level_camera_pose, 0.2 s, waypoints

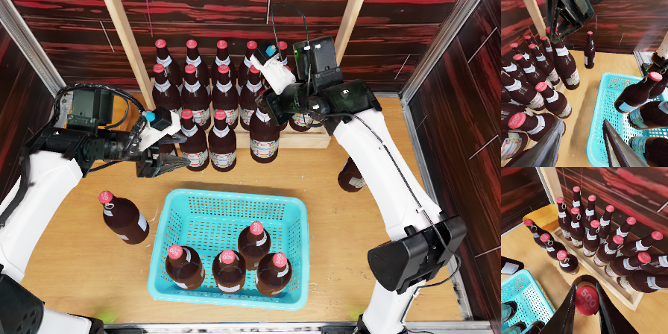R 51 556 475, -51 66 55, 71 -2 70, 29. L -123 592 360, 86 47 22, 23 3 -97, 55. Camera 867, 3 88 48, 100 -3 0
R513639369449566555571498570029 L469648340586547522523503403055

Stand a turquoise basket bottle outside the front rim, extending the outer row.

R509638369442564551567500575000 L469648337588545516518500402056
